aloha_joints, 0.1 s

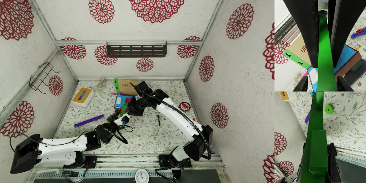R joints 39 86 89 -61 -31 73, 222 -6 275, 5 69 -72, -37 -66 -65, 8. L joints -68 67 29 29 -43 35, 232 30 236, 90 -42 -10, -37 -65 -66, 42. Camera -130 -64 879, 64 0 -77, -1 -100 0
[-1.184, 1.171, 0.503, 0.508, -0.745, 0.613, 0.45, 0.682, 1.501, 1.547, -1.063, -0.546, 1.269, 0.08]

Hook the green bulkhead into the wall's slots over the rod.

[-1.187, 1.183, 0.500, 0.538, -0.742, 0.617, 0.44, 0.682, 1.501, 1.547, -1.063, -0.546, 1.269, 0.00]
